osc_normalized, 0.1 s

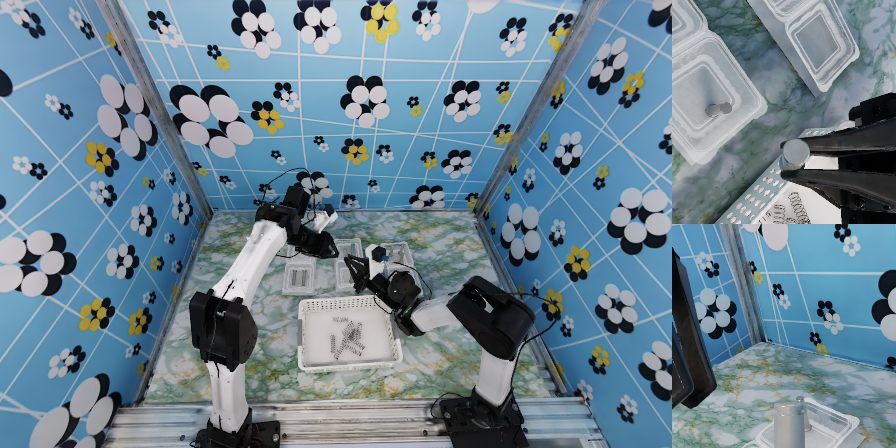R 386 -9 188, 76 65 8, 65 -74 -20, 11. L 385 43 230, 6 -64 -77, -58 -65 50, 29. Camera -74 84 878, 66 -7 -75, -10 -99 1

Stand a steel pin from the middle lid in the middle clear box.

[0.003, 0.000, -0.003, 0.000, 0.000, 0.000, 1.00, 0.014, -0.025, -0.016, -0.004, -0.007, 0.012, 0.37]
